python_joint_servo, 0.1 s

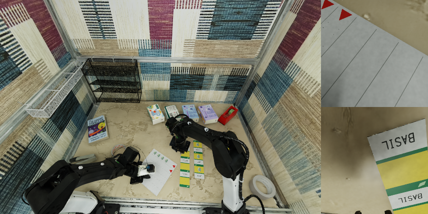R joints 37 114 87 -64 0 59, 295 -90 48, -4 -2 -100, -40 -92 4, 23. L joints -35 78 24 -8 32 47, 159 83 16, 0 -66 -75, -100 0 -1, 0. Camera -102 -1 834, 69 3 -72, 3 -100 -1
right.servo_j([0.638, 1.991, 1.510, -1.125, 0.004, 1.038])
right.gripper.move(0.023)
left.servo_j([-0.615, 1.364, 0.423, -0.146, 0.557, 0.824])
left.gripper.move(0.000)

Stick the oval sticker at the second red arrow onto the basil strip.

right.servo_j([0.746, 1.990, 1.549, -1.137, 0.009, 1.293])
right.gripper.move(0.022)
left.servo_j([-0.613, 1.371, 0.420, -0.170, 0.543, 0.823])
